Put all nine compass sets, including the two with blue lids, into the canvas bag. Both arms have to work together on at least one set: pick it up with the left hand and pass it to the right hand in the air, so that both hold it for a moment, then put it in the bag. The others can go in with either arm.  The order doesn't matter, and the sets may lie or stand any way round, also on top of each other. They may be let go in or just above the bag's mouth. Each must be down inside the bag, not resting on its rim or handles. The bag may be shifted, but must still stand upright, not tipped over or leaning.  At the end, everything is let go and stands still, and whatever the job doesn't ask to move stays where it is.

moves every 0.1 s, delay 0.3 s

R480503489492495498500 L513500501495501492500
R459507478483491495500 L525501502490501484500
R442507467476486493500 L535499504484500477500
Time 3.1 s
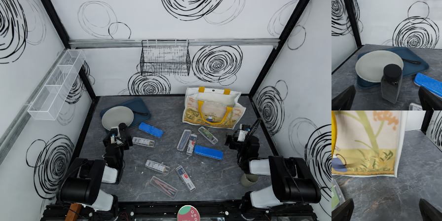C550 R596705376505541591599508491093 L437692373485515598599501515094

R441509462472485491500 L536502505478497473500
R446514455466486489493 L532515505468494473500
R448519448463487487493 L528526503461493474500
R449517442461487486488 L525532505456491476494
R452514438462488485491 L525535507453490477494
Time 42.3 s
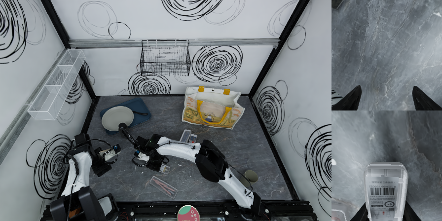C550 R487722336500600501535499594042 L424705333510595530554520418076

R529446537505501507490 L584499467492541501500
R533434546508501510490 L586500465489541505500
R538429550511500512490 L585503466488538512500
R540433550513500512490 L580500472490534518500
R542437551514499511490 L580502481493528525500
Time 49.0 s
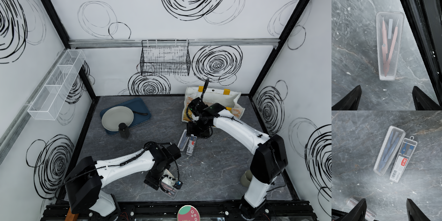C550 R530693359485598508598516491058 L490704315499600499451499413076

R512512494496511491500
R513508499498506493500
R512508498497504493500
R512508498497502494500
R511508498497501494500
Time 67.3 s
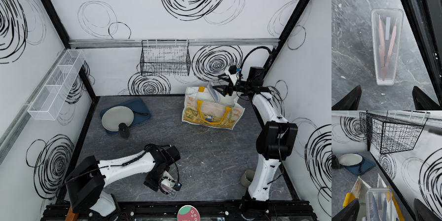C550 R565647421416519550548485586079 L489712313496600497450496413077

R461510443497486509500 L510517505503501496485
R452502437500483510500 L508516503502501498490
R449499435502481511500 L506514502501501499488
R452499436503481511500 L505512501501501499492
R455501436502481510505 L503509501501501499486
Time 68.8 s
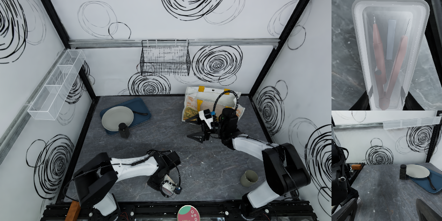C550 R523663358400503500500505600084 L491716316506600499455502411043

R502498500 L525470524492478460490
L527469525492480458490
L529465528494482455490
L532459532496485452490
R500502500 L533455534497487450490
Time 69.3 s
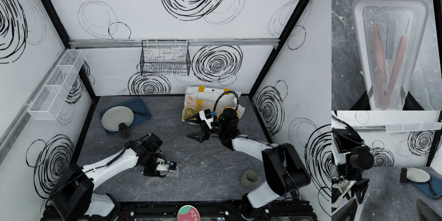C550 R523661357400501499499502600084 L493705327545590502491506401043

R500502500 L533451536499492450490
R500502500 L532447537501495450490
R500502500 L530447537503500453490
R500502500 L527448535504503457490
R500502501 L526444536507507461490
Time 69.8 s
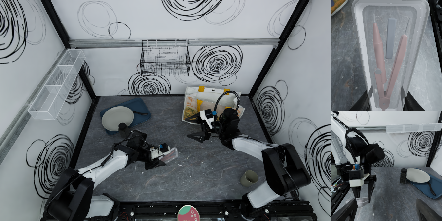C550 R524661357400501499499501600084 L501695340584552511517494402043

L525440536510509464490
L527437535513511469490
L530432536516512472490
L522441524516510479490
L513457510513507486490
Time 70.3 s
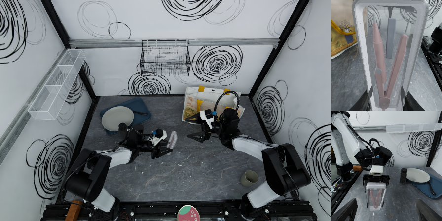C550 R524661357400501499499502600084 L510685354598516508511486402043

L505473499510505492490
L503481499508503495490
L503485500507502496490
L503487501507502497490
L503488501506501497490
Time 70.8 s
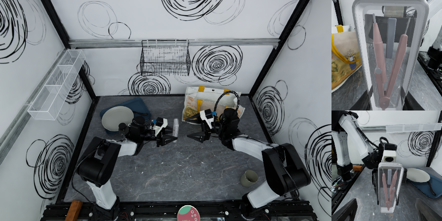C550 R524661357400501499499502600084 L514676359600504504504492400043

L503491501505501498490
L502496500
hold
hold
L500502501
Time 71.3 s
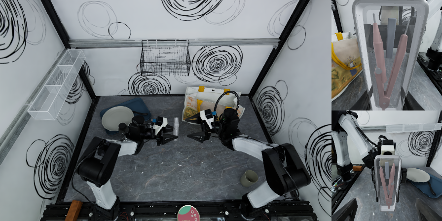C550 R524661357400501499499502600084 L514672359600501503503498400043

L500502501
L500502501
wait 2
R484500500
R468500499
R460498500
R459494501
R471492505502503501500
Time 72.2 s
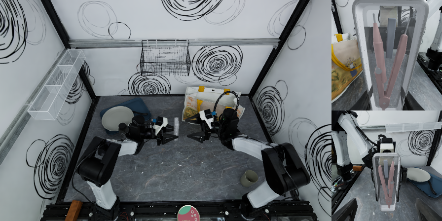C550 R519663357400502497497504600084 L515672359600500502502498400043

R480493507502504501500
R489494506501504501486
R494493505501503501486
R496493503501502501480
R495493502501501501487
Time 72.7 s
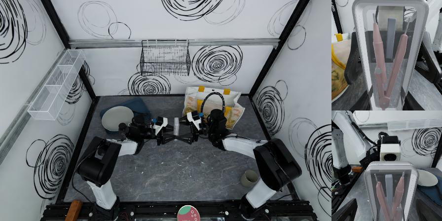C550 R510663357400502497497503600078 L515672359600501502502498400043

R496493502501501501460
R496492501501501501460
R497493500501500501460
R497494499501499501460
R497494499501500501460
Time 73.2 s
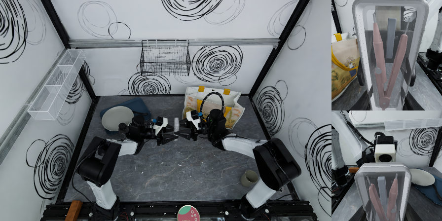C550 R510663358400502499500503600044 L515672359600501502502498400043

R497494499
R497494499
R497494499
R498494499
R498495499
R498495499
R498495499
R499495499
R499495499
R499495499 L500501500500499500538
R499495499 L500501500500499500538
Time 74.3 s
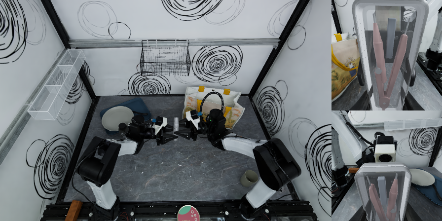C550 R510663358400502500500504600044 L514672359600500502502497400043

R499496499 L497501500500499500532
R505501501 L495501499
R507504502 L484501499499499501500
R506504501 L474501498498497501500
R521493518502509498490 L472500498493488504500
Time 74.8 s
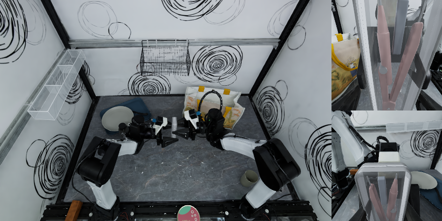C550 R507660357400501498498503600044 L514672360600501502503498400079

R536482535503518496490 L475497496490482506500
R548471549505527493490 L485494497488473511500
R551462554506530492490 L489497502486466515500
R551464556506531489490 L492506504484460521500
R552473556503532487490 L490515506482456525500
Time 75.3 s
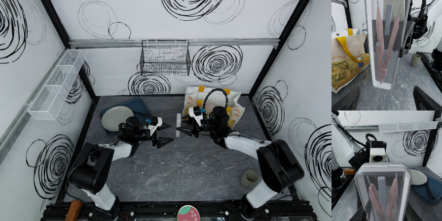C550 R517657366401503513513501599044 L507670360598506519519493402079

R554482558500532485490 L485520508484453529500
R555486558499532484490 L480517511487452532500
R556491558499531482490 L476513512491463524500
R556498560497529481490 L473511511494474515500
R554515562493526481490 L474511509496483508500
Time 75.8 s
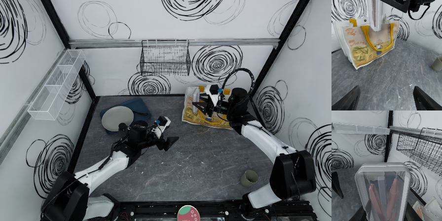C550 R537639389416510553551486585044 L510669358576535555561494421079

R554525563491524481490 L482503505498489503500
R552535559489521481490 L489497503499494500500
R550539556489519482490 L493494501500496498500
R534533535491512487490 L496492500500498497500
R518525517493507492490 L498493501
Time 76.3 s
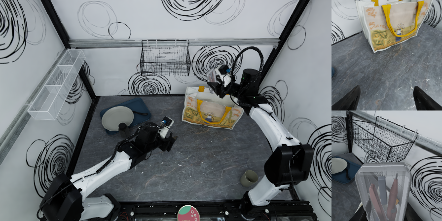C550 R558635414442524578573473563044 L505673360556549567576501435079

R505516503495502495490 L499497501
R501506501498500497490
R500504502
R499502502
R498502502
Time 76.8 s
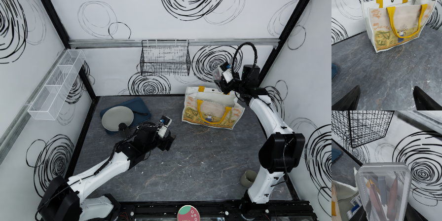C550 R567643422455535582577470556044 L504672360556548568578500437079

R499505502
R499506502
R499505501
hold
hold
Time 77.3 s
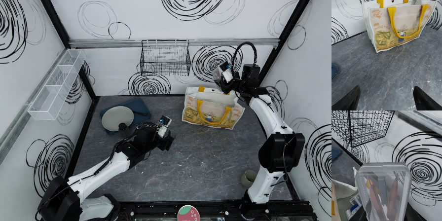C550 R567643423455536582577469556044 L504672360556548568578500437079

R499498499
hold
R499498499
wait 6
R500499499500500500536
R500498499500500500536
R501497497500500500531
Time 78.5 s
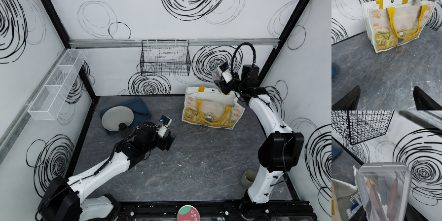C550 R567644423455537581576469556044 L504671360556547568577499437079

R502496495
R504497484492509505500
R506498473484518509500
R508499462478528513500
R509502457474533514500
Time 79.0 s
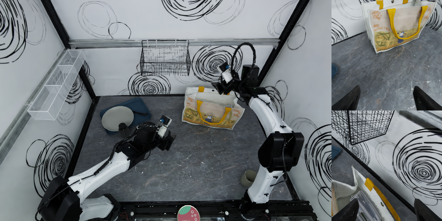C550 R568644423456537581577470556079 L504671360556547568577499437079

R513511457473537514506
R518519458473539513505
R518517471479530509500
R517510481487521505500
R515503489494513502500
